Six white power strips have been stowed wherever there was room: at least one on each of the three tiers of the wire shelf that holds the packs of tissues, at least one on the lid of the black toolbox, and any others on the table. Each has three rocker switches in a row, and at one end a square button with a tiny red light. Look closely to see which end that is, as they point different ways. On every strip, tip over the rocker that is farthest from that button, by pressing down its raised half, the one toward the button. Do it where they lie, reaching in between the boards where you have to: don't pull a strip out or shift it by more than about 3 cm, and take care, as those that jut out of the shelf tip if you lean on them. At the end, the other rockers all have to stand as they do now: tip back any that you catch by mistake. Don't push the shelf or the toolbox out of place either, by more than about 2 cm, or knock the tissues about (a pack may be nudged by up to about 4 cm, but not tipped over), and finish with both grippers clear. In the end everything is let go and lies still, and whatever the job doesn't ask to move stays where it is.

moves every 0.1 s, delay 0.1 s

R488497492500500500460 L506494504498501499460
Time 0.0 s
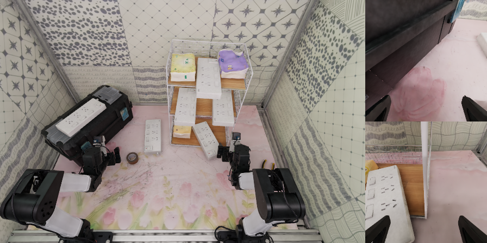C551 R554700378501540592600501499093 L405705375494547588600496509093

R475495484500499500460 L512488509497501498460
R475494483500499500460 L512485510498501498460
R474490484500501500460 L515484513499501498460
R474490486499503500460 L515492512497500498460
R470492484498504500475 L517496513496500498473
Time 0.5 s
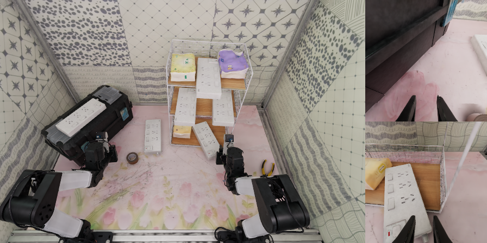C551 R542697373497540592600499503008 L410702379498551586600495506011

R467496482498504500492 L522501518495501497490
R471501482498505500500 L525508520493501496500
R479502486499506500500 L522510517493500497500
R480503494500506501500 L524505521493500497500
R479505501501506501500 L525500525493500496500
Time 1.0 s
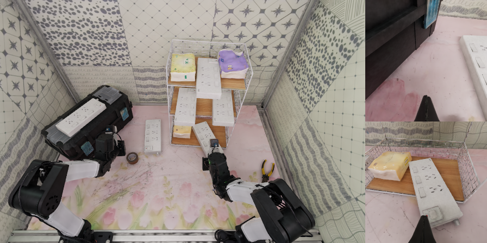C551 R527697366495542591600498506000 L420703386502556583600492502000

R484504504501505501500 L519498521495500497500
R479499514502505501500 L519500517495500497500
R475492523504505503500 L519504512493500497500
R468491528504503503500 L522504515493500497500
R474497532503502502500 L528505520493501497500
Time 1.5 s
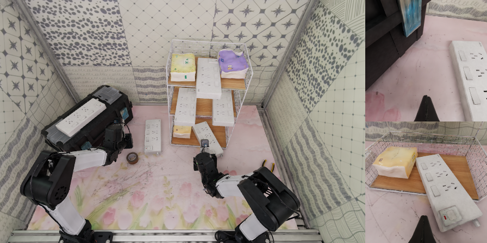C551 R517701371497544590600497505000 L428702395506561579599489501000

R483501536502503502500 L531508522492502496500
R491501529502503502500 L524509516492501497500
R499498532502502502500 L522507514492501497500
R508495537502501502500 L520503514492501497500
R510495543 L521500519493501497500
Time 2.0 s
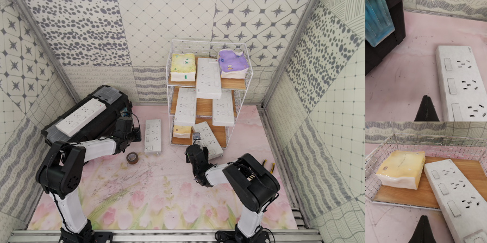C551 R513703382499544590600498503000 L437702403509566575599486500000

R505497533 L517502513494501497500
R502498525501497500500 L515506507494501498500
R501497521501496500500 L513509504494501498500
R504496523 L514508506495501498500
R505497522 L513505507496501498500
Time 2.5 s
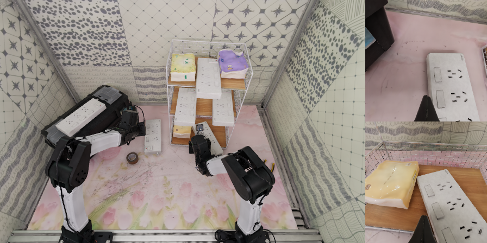C551 R516702392498544590600499503000 L442702408512569572599484499000

R503499518 L512504506497501498500
R502500515 L510503505497501498500
R502499513 L510504504497501499500
R502499513 L509504504497501499500
R503500513 L510504504
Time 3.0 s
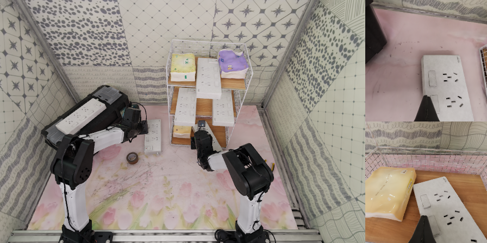C551 R518702397497543590600499504000 L445702410513570570599483499000

R503501512 L509504504
R502502509 L508503503
R501502506 L506503502
R500502505 L505502501
R501502504 L505502501
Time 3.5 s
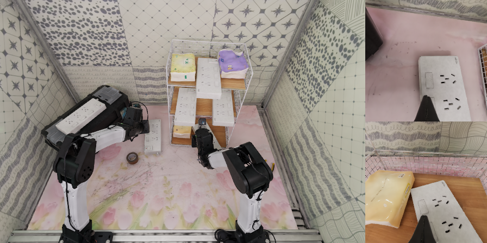C551 R519702399497543590600499504000 L446703411513571569599483498000

R501502504 L505502501
R501501504 L505502501
R501501504 L504502501
R501501503 L502501501
R500500501
hold
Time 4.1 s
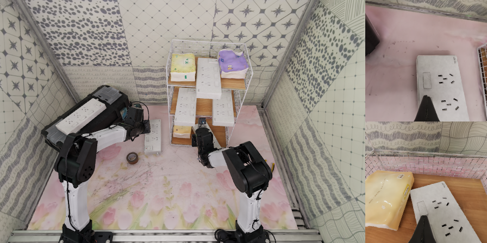C551 R519702400497543590600498504000 L447703411514572568598482499000

hold
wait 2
R498501508 L503503508
R497503516 L506505515
R497505519 L508507518
R499507516 L507509514
